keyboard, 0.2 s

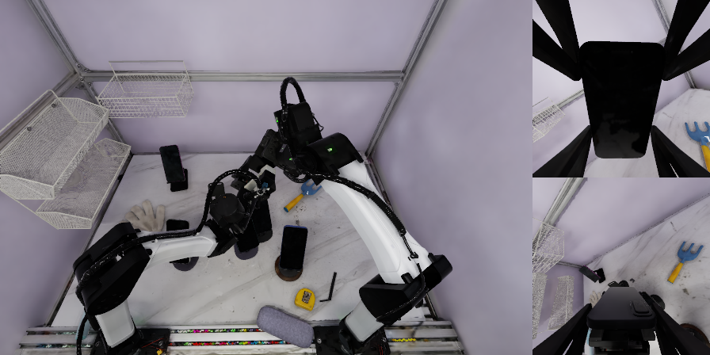R 26 438 446, -29 65 71, 83 54 -16, 76. L -14 506 460, 33 -21 92, 82 54 -17, 71. Camera 795, 1 77 64, 100 -1 0

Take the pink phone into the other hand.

R> x19 L> x14
